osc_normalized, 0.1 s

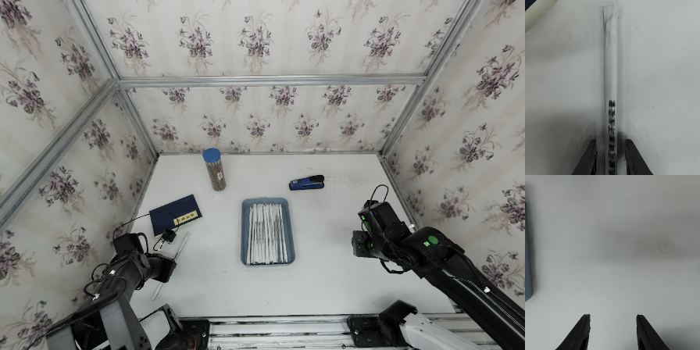R 204 -245 166, 46 -4 -89, -9 -100 0, 40. L 199 365 14, 39 -13 -91, -29 -96 1, 24. Camera -60 51 789, 65 -1 -76, -2 -100 0

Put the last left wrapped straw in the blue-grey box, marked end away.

[0.000, 0.000, 0.000, 0.000, 0.000, 0.000, 0.11, 0.000, 0.000, 0.000, 0.000, 0.000, 0.000, 0.88]
